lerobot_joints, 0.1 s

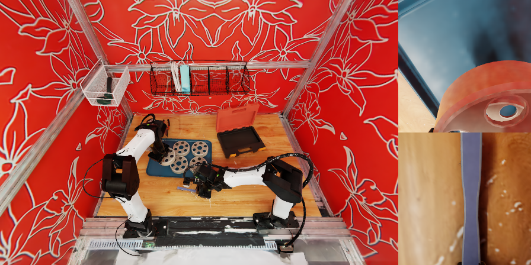R joints 63 102 54 -15 -8 -15, 157 54 16, 8 47 -88, 99 -17 0, 12. L joints -12 101 80 -69 0 -71, 313 239 99, 0 -1 -100, 86 -52 0, 41. Camera -143 45 865, 64 -2 -77, -5 -100 -2
{"right_j1.pos": 63.2, "right_j2.pos": 102.0, "right_j3.pos": 54.0, "right_j4.pos": -15.3, "right_j5.pos": -8.1, "right_j6.pos": -15.5, "right_grip.pos": 13, "left_j1.pos": -12.1, "left_j2.pos": 101.0, "left_j3.pos": 80.0, "left_j4.pos": -69.3, "left_j5.pos": -0.1, "left_j6.pos": -70.6, "left_grip.pos": 45}

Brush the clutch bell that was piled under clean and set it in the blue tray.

{"right_j1.pos": 63.4, "right_j2.pos": 101.9, "right_j3.pos": 53.5, "right_j4.pos": -16.3, "right_j5.pos": -7.5, "right_j6.pos": -15.5, "right_grip.pos": 28, "left_j1.pos": -12.1, "left_j2.pos": 101.0, "left_j3.pos": 80.0, "left_j4.pos": -69.3, "left_j5.pos": -0.1, "left_j6.pos": -70.6, "left_grip.pos": 22}
